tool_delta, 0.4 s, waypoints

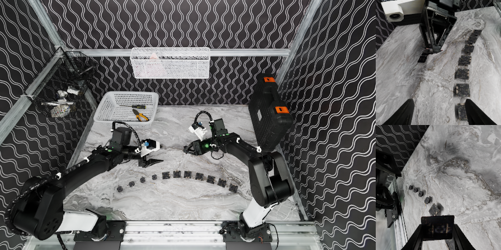R -1 738 445, -85 52 8, 46 65 60, 37. L -129 711 407, 86 46 21, 14 19 -97, 65. Camera 879, 0 78 63, 100 0 0

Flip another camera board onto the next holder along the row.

R529436478529529513494 L550479493498543527501
